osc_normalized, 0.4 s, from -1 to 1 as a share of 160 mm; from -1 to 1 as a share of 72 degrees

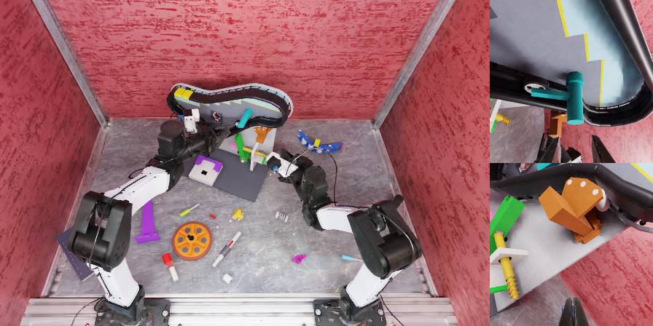R 444 -133 195, 94 34 -5, 25 -58 78, 0. L 465 53 277, 59 -80 -7, -6 -13 99, 28. Camera -132 21 962, 57 -3 -82, -1 -100 3

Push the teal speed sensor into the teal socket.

[0.092, 0.023, 0.055, -0.196, -0.085, 0.043, 1.00, 0.001, 0.000, 0.003, 0.000, 0.000, 0.000, 0.40]
